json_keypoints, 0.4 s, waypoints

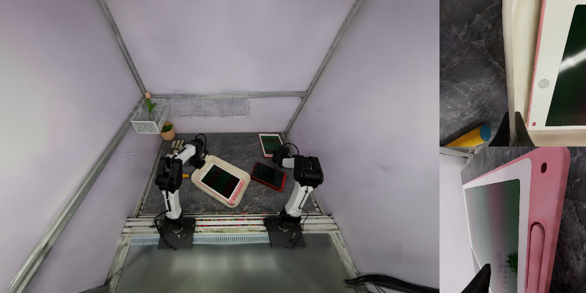R 493 -399 28, 76 -19 -63, -63 2 -77, 44. L 353 207 59, -1 -5 -100, -54 -84 5, 3. Camera -110 62 879, 63 -1 -78, -1 -100 0
{"right": {"points": [401.9, -375.8, 103.5, 513.0, -399.9, 53.2, 472.1, -398.3, 3.5]}, "left": {"points": [354.3, 212.9, 178.4, 346.8, 197.7, 59.1, 359.0, 216.6, 58.0]}}

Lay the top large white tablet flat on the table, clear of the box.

{"right": {"points": [397.6, -378.6, 118.1, 493.5, -409.7, 45.3, 441.5, -409.2, 5.9]}, "left": {"points": [347.1, 210.3, 154.6, 328.5, 198.8, 36.1, 339.4, 215.4, 34.5]}}
